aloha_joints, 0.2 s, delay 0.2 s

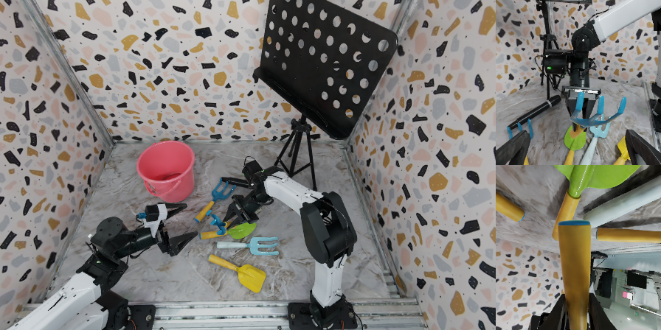R joints 29 108 79 -57 -51 83, 249 -17 125, -33 70 -63, -82 -55 -17, 20. L joints -25 42 17 24 40 1, 200 91 242, 43 -90 -1, -90 -43 0, 91. Camera -134 -67 881, 64 -2 -76, -1 -100 1
[-0.439, 0.740, 0.305, 0.419, 0.699, 0.021, 1.00, 0.503, 1.879, 1.382, -1.001, -0.889, 1.447, 0.22]

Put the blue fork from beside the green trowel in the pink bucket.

[-0.439, 0.740, 0.305, 0.419, 0.700, 0.020, 1.00, 0.532, 1.895, 1.424, -1.007, -0.985, 1.627, 0.00]
